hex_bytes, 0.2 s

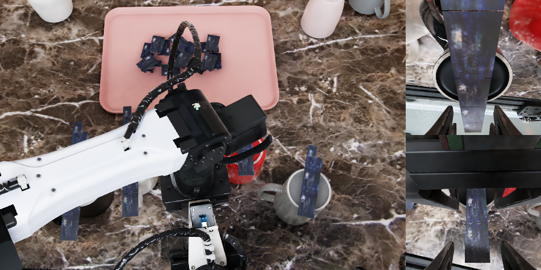R 10 672 94, -11 70 71, 99 1 15, 57. L 1 669 153, 3 99 -17, 99 -1 16, 47. Camera 787, 2 93 38, 100 -2 0

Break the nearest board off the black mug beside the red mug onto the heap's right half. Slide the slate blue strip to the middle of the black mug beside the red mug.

7FD7FF8048008008006FE800800800800800800887
